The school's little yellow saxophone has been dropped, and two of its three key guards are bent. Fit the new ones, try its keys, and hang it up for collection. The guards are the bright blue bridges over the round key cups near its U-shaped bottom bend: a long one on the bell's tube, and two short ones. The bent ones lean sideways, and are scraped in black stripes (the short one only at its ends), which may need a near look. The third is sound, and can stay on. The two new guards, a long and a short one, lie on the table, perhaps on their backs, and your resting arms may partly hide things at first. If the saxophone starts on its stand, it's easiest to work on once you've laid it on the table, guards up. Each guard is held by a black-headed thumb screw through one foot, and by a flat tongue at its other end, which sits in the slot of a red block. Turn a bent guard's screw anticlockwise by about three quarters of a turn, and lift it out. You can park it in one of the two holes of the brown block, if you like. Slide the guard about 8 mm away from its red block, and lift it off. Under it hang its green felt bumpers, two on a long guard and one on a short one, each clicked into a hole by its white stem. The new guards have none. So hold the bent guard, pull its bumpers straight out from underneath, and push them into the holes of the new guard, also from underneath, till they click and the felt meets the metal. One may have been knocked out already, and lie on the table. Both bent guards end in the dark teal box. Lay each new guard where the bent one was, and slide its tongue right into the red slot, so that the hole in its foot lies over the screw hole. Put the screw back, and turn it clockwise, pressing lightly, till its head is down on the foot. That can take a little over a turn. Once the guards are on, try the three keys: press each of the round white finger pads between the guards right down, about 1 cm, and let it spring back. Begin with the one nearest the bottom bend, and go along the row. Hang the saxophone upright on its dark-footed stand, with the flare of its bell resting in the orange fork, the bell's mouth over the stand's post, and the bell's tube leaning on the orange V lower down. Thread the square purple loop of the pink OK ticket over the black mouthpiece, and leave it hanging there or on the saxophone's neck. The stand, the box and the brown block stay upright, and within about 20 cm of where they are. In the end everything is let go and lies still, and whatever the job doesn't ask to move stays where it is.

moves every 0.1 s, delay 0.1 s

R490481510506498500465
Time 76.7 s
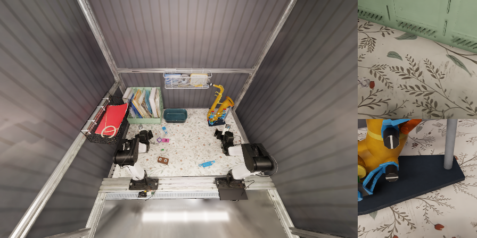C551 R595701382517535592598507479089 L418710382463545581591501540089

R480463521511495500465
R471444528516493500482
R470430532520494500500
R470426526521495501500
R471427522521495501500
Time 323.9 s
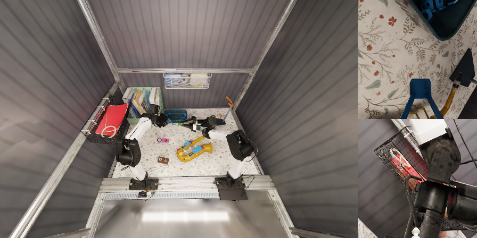C551 R504645359403482484504423564012 L478676388555571543548430553031

R521516538489512499490 L513452482507508479490
R515524539485512499490 L513448478507509478490
R509531539481512500490 L513445475507510477490
R502532531482509500490 L511451477507509480490
R488533519481505500490 L509462483506507485490
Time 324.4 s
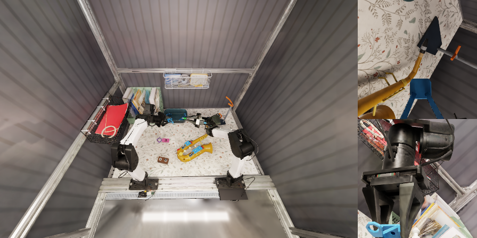C551 R512648372402480502516430569012 L481663382572556540534421551031

R478530508482502500490 L507474489506506490490
R473530503482501500490 L505482493505504494490
R471530499483500500490 L504485495506504495490
R481526501487500500490 L503485496506503496490
R485522504490501499490 L503486496506503496490
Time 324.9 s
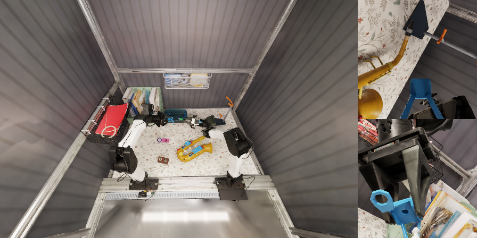C551 R505653374403479508519441579012 L482659379577551538529418549031

R486518505492501499490 L502486496505502497490
R483515504494500499490 L501488497505502498490
R483514503495499499490 L501493499503501499490
R484513503495500499490
R486514503495500499490 L500502501
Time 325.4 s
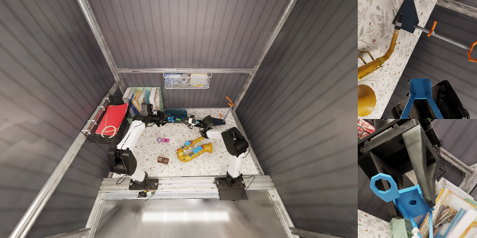C551 R501654375403479510520445581012 L483655378580546539527415544031

R486514503496500498490 L500503500
R486513503497499498490 L500503500
R489514503497499498490 L500503500
R491515502497499498490 L500502500
R493516501497499498490
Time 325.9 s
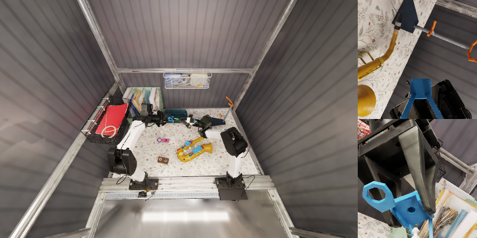C551 R498654376403479510520446582012 L483655378580546539527415544031

R493516501497499498490
R493515501
R494515501
R495513500
R497507500
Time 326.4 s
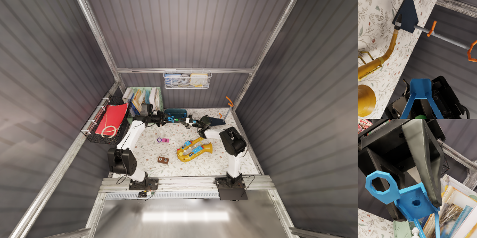C551 R497657376402480510519448583012 L483655378580546539527415544031

R499502499
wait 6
R495497501
R491494502
R490494503
R490495503
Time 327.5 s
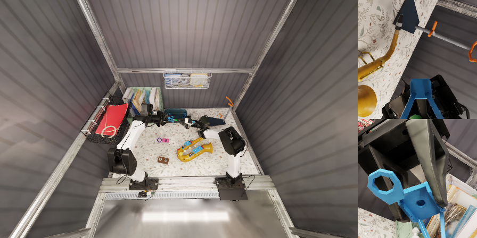C551 R495657376402480509518448583012 L483655378580546539528415544031

R492498504
R491499504
R494499504
R494499503
R493499503
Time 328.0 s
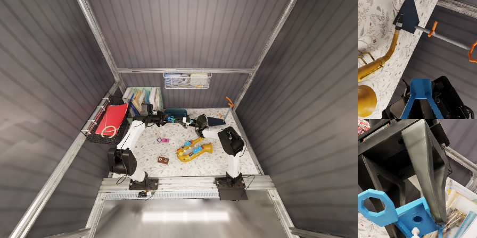C551 R492655376402480509518448583012 L483655378580546539528415544031

R492499503
R494500502
R497501502
R499501503
R499501503
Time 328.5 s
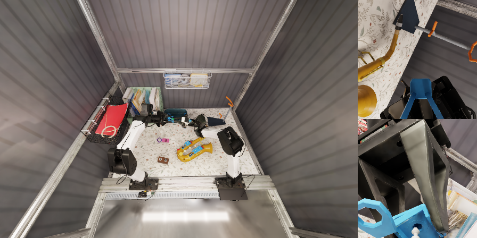C551 R490655376402480509518448583012 L483655378580546539528415544031

R499500502
R500500502
hold
hold
hold
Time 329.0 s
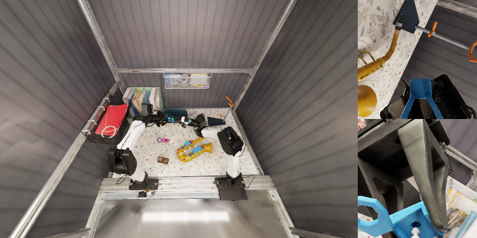C551 R490655377402481510518448584012 L483655378580546539528415544031

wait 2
R499499500
R498499500
R497499500
R496499499
R494499499
R492498498
R492498499
